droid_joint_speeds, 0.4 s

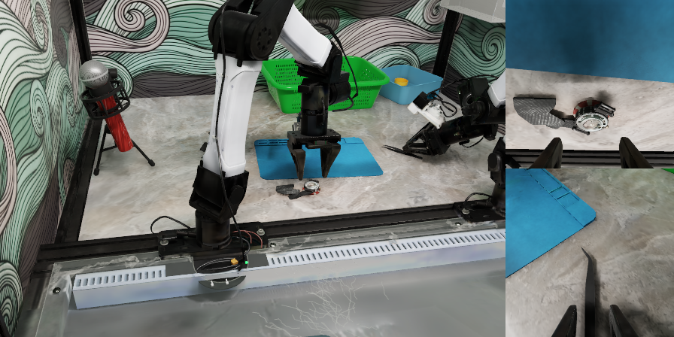R joints -6 78 14 15 -40 -35, 268 -227 26, 56 59 -58, 71 -70 -2, 30. L joints -52 102 67 -62 9 -52, 149 70 46, -21 1 -98, 1 -100 -1, 52. Camera -662 364 557, 84 -17 -51, -18 -98 2

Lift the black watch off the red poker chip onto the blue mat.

[0.00, 0.17, -0.05, 0.23, 0.00, 0.00, 0.68, 0.01, 0.03, -0.05, 0.08, 0.00, 0.00, 0.45]
